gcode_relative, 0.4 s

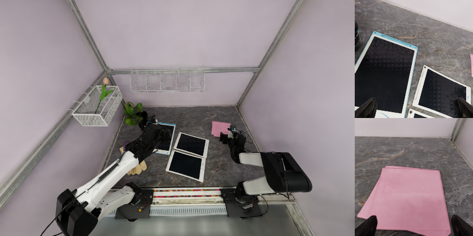R 380 -327 76, 90 -14 -42, -12 -99 8, 90. L 312 151 203, 75 -22 -62, 2 -94 34, 90. Camera -46 59 793, 63 0 -77, -1 -100 0

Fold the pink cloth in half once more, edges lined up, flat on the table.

T1 G91 G1 X8.6 Y-15.8 Z-1.8 A2.6 B10.6 C-1.5 S39.9
